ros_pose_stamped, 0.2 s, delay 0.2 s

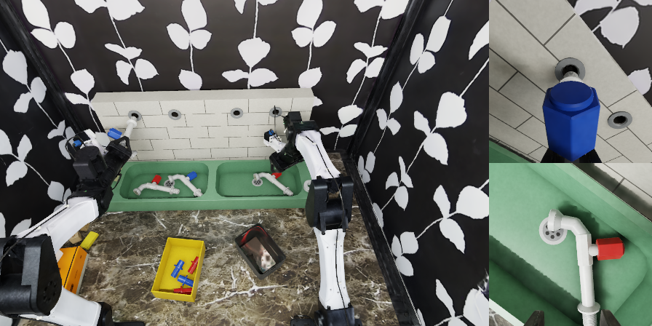R 507 -205 140, 23 26 -94, 59 -80 -8, 44. L 484 302 297, 99 -5 -9, 4 -67 74, 21. Camera -143 -71 889, 67 -1 -74, -1 -100 0
right_pose: {position: {x: 0.5069, y: -0.2048, z: 0.1399}, orientation: {x: -0.937, y: -0.299, z: -0.153, w: 0.091}}
right_gripper: {position: 0.0435}
left_pose: {position: {x: 0.4836, y: 0.3016, z: 0.2968}, orientation: {x: 0.682, y: 0.285, z: 0.607, w: 0.291}}
left_gripper: {position: 0.0208}

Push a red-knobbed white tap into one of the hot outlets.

right_pose: {position: {x: 0.5072, y: -0.2163, z: 0.1090}, orientation: {x: -0.931, y: -0.338, z: -0.120, w: 0.061}}
right_gripper: {position: 0.0439}
left_pose: {position: {x: 0.4852, y: 0.3022, z: 0.2947}, orientation: {x: 0.683, y: 0.287, z: 0.605, w: 0.291}}
left_gripper: {position: 0.0000}
